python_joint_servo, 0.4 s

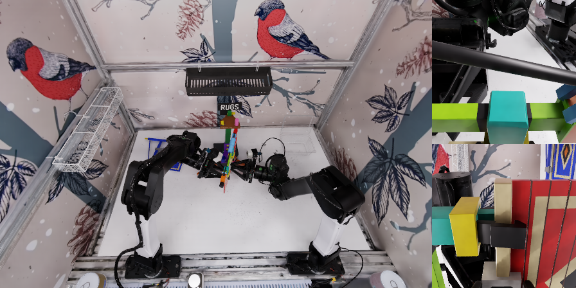R joints 24 106 40 64 -48 88, 340 -12 174, 29 96 -2, -1 -2 -100, 26. L joints -18 112 86 -63 72 88, 299 36 192, -29 -90 -33, -95 30 2, 25. Camera -126 65 876, 65 -1 -76, -2 -100 -1
right.servo_j([0.428, 1.855, 0.692, 1.111, -0.840, 1.539])
right.gripper.move(0.026)
left.servo_j([-0.319, 1.947, 1.500, -1.102, 1.253, 1.534])
left.gripper.move(0.025)

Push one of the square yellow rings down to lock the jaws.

right.servo_j([0.424, 1.862, 0.697, 1.114, -0.849, 1.538])
right.gripper.move(0.000)
left.servo_j([-0.322, 1.987, 1.485, -1.092, 1.143, 1.528])
left.gripper.move(0.000)
